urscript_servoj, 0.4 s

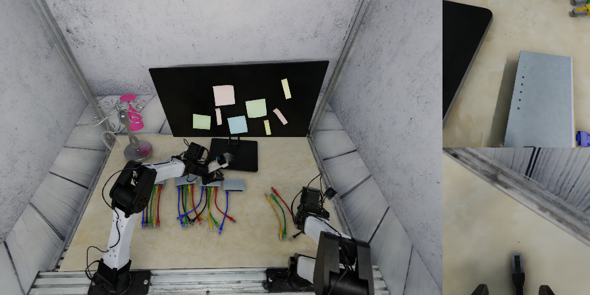R joints -14 69 17 4 28 28, 245 -448 54, 46 -60 -65, -80 -59 -1, 34. L joints -30 128 87 -12 39 38, 411 -50 55, 10 -77 -63, -99 -14 2, 14. Camera -146 -47 877, 67 -1 -74, -1 -100 -1
servoj([-0.2482, 1.2067, 0.2941, 0.0734, 0.4870, 0.4926]) # right
rq_move(155) # right
servoj([-0.5271, 2.2368, 1.5237, -0.2115, 0.6785, 0.6595]) # left
rq_move(214) # left

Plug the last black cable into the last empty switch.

servoj([-0.2367, 1.2079, 0.2617, 0.0689, 0.4826, 0.5005]) # right
rq_move(152) # right
